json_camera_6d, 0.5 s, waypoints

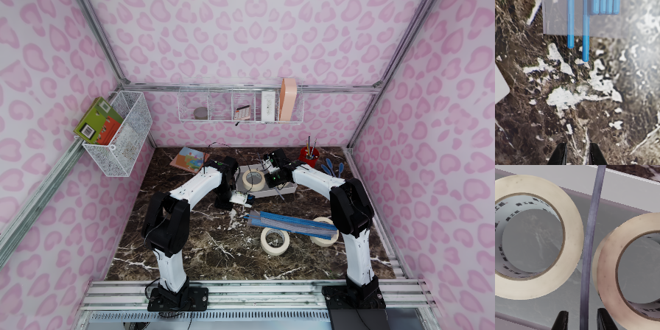R 111 73 981, -22 22 95, 90 -33 29, 21. L -74 175 859, 14 66 74, -18 75 -64, 18. Camera 871, 0 -64 -77
{"right": {"position": [0.111, 0.073, 0.981], "rotation": [-0.378, -0.917, 0.129, 0.899, -0.331, 0.287], "gripper": 0.021}, "left": {"position": [-0.074, 0.175, 0.859], "rotation": [0.974, 0.044, -0.222, -0.179, 0.750, -0.636], "gripper": 0.018}}

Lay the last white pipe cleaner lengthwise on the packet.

{"right": {"position": [0.112, 0.081, 0.988], "rotation": [-0.377, -0.917, 0.128, 0.900, -0.329, 0.287], "gripper": 0.021}, "left": {"position": [-0.074, 0.175, 0.859], "rotation": [0.974, 0.044, -0.223, -0.179, 0.751, -0.635], "gripper": 0.018}}
